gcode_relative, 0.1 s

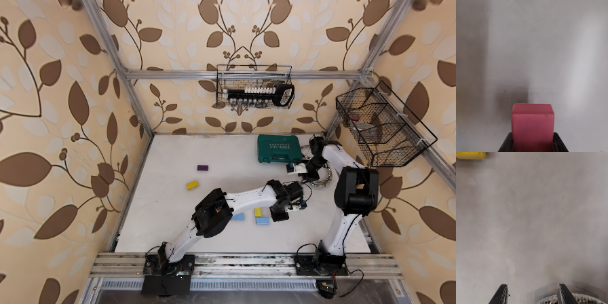R 369 -299 72, 0 20 -98, 100 -1 0, 40. L 193 -158 55, 4 -22 -97, -99 -10 -2, 28. Camera -127 59 889, 63 1 -77, 1 -100 -1

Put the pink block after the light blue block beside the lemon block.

T1 G91 G1 X0.0 Y0.0 Z0.0 A0.0 B0.0 C0.0 S39.7
T2 G91 G1 X-1.0 Y-2.0 Z-6.3 A0.2 B0.2 C-1.2 S0.0
